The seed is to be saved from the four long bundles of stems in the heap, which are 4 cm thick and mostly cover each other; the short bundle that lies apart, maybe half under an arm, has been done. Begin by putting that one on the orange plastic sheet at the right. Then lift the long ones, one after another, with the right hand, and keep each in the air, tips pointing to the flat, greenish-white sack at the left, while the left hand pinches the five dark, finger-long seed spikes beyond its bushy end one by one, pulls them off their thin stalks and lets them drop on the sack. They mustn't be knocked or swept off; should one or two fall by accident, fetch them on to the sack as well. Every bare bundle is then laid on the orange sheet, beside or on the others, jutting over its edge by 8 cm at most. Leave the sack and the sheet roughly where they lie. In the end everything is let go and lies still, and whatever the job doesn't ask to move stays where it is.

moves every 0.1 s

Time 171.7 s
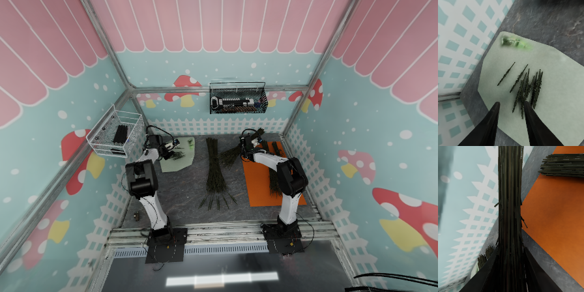C551 R552692411508559580554565446037 L423702405523575562560540430039

R508499475489471488490
R507500475491471488490
R507500474492470488490
R507501474493469488490
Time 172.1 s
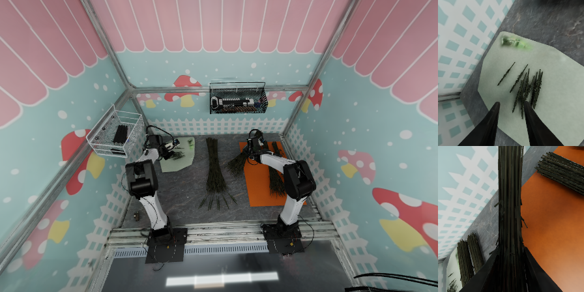C551 R557697404499569572573550453037 L423702405523575562560540430039

R508501473495469488490
R508502473496468489490
R509504473497467490490
R509505474499467491490
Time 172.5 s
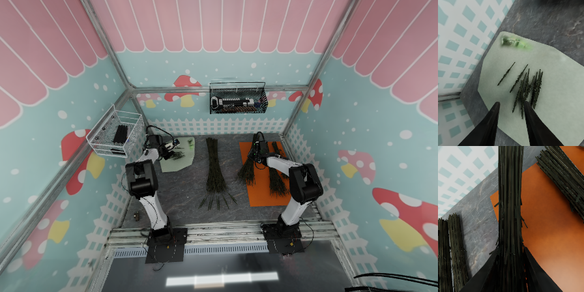C551 R563702397492575566586539467037 L423702405523575562560540430039

R511506473500466493490
R511506474502465495490
R502497485504472498490
R492498495506479500490
